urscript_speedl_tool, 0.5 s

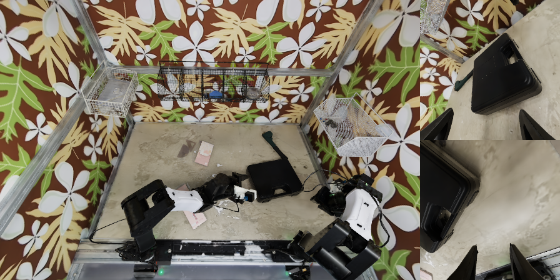R 465 763 270, -13 95 27, 71 28 -64, 39. L 175 745 342, 88 31 37, 5 71 -71, 77. Camera 882, 1 78 63, 100 -1 0

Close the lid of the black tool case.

speedl(in_tool([0.000, 0.001, 0.000, -0.01, 0.00, 0.00]), a=5) # right
rq_move(147) # right
speedl(in_tool([0.001, -0.001, -0.001, 0.00, 0.00, 0.00]), a=5) # left
rq_move(44) # left
